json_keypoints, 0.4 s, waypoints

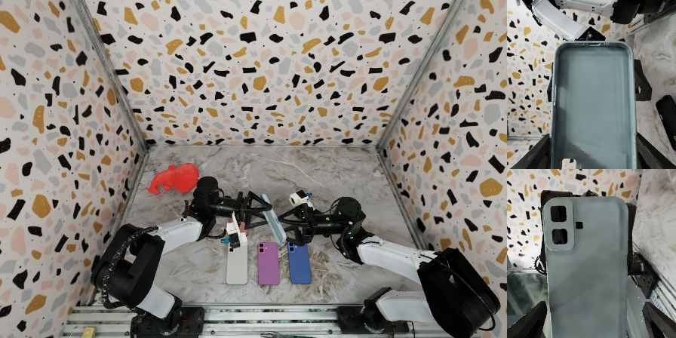R 197 -25 236, -5 100 0, -1 0 -100, 94. L 234 16 243, -19 -98 -1, 0 1 -100, 74. Camera -136 61 893, 64 -1 -77, -1 -100 1
{"right": {"points": [202.9, -145.1, 236.3, 198.0, -25.2, 293.0, 196.8, -25.3, 179.5]}, "left": {"points": [256.2, 133.7, 244.0, 233.8, 16.2, 195.8, 233.9, 15.4, 290.3]}}

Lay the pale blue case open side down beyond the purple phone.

{"right": {"points": [204.7, -138.5, 240.7, 199.9, -19.2, 299.1, 201.3, -17.8, 185.1]}, "left": {"points": [256.3, 133.7, 243.9, 233.9, 16.1, 200.7, 234.0, 15.4, 285.2]}}
